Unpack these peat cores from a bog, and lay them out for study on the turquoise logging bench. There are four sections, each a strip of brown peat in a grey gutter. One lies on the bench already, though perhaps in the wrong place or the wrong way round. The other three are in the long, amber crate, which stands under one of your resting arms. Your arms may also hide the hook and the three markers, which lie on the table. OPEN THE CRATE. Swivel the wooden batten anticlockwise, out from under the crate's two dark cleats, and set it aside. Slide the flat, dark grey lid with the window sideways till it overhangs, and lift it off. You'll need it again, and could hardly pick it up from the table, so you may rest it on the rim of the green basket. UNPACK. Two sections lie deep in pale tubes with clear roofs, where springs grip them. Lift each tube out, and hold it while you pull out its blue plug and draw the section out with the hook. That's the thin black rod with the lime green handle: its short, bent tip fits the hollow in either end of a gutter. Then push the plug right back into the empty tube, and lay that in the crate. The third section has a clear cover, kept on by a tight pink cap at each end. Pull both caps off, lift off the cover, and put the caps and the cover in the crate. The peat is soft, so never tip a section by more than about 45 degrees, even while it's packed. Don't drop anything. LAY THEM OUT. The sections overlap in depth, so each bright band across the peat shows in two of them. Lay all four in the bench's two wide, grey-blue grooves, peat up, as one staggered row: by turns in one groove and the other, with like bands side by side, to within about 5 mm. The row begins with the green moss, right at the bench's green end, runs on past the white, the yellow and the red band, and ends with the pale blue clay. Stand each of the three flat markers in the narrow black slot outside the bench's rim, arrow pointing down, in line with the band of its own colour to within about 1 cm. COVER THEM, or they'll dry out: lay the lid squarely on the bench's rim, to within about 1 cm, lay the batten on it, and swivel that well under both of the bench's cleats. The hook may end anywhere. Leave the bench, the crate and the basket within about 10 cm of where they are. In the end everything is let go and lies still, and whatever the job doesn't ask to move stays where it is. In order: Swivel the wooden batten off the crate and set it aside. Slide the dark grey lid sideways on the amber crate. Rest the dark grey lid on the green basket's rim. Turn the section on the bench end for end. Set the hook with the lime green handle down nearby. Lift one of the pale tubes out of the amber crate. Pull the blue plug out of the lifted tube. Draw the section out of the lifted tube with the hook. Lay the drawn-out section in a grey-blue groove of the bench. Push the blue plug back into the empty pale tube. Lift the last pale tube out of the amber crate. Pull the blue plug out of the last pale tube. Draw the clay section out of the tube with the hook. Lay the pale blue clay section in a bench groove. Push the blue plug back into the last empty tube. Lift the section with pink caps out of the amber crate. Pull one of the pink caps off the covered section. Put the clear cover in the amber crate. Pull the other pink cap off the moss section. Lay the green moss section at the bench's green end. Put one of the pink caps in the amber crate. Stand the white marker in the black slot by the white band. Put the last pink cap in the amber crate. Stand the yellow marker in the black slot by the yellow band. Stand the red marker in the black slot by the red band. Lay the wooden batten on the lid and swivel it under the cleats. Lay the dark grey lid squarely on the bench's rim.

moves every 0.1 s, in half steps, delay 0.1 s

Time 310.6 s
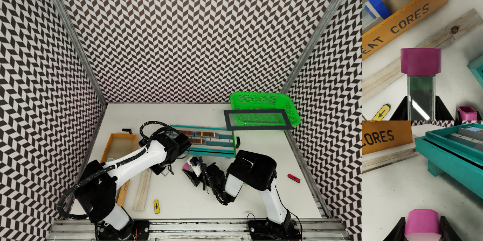C550 R507715353426531559562499578046 L473688343463588529564502577030

hold
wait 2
L502498500500508500490
L504494499500516500490
L511492498500532500490
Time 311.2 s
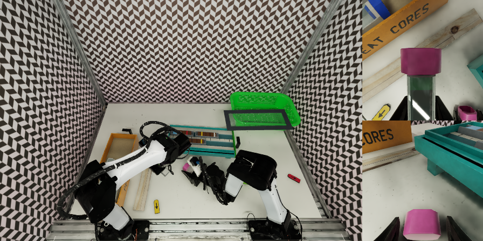C550 R507716353426532559562499578054 L473688343463588529564502577030

L515492497500544500490
R503490497 L521496497498554500490
R505484495 L527500498498558500490
R510474492 L529506499498562501490
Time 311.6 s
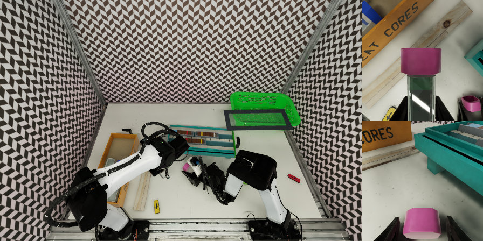C550 R507715353426533559562499578054 L474687342470589535577501564030

R518474486 L533508499500564502490
R525470479 L533510501500564500490
R530468476 L534510504500564498490
R528472470497496495500 L534510506500564498490
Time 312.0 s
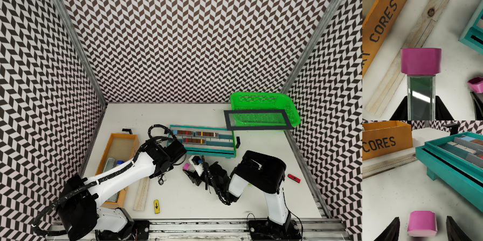C550 R509709352426531560562499578054 L476689340480589540592503539030

R522480466496492493500 L536510506502564499490
R525496444493482488500 L536510506502564499490
R531508427490474483500 L537508507502564499490
R535524412488470481500 L535506508503560497490
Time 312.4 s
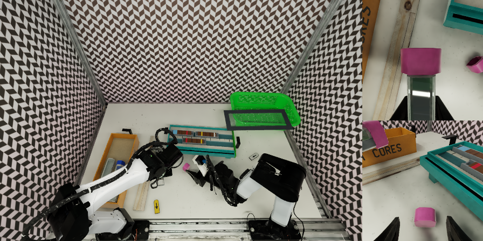C550 R513703347424531556559500581054 L478691338492590542599504511030

R533534405489466479500 L535506510503556497490
R526540414490470479500 L530504511505548495490
R515550409492474482500 L530504511505548495490
R505552409495482486500 L530504511505548495490
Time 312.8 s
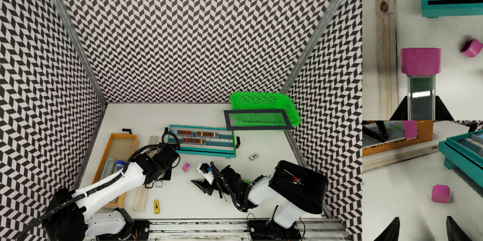C550 R517705335419539544548500588054 L480694337502591542599504486030

R502550420498486491500 L530500511505542495490
R489538458501496496500 L532502512505548495490
R475520494 L533504510506552493490
R475502509503506505500 L533506510506558493490
